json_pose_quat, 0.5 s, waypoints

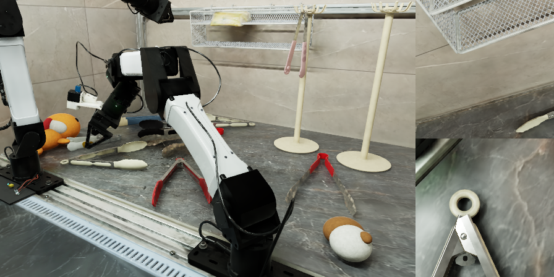R 164 252 72, -39 49 -78, 75 66 4, 94. L 448 193 385, 93 5 -37, -9 -94 -34, 16. Camera -374 -458 372, 80 49 -34, 53 -85 0
{"right": {"position": [0.164, 0.252, 0.072], "rotation": [0.296, -0.385, -0.860, -0.154], "gripper": 0.094}, "left": {"position": [0.448, 0.193, 0.385], "rotation": [0.120, -0.818, 0.133, -0.547], "gripper": 0.016}}

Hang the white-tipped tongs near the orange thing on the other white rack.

{"right": {"position": [0.150, 0.245, 0.064], "rotation": [0.312, -0.379, -0.862, -0.128]}, "left": {"position": [0.449, 0.193, 0.382], "rotation": [0.121, -0.819, 0.133, -0.546], "gripper": 0.015}}
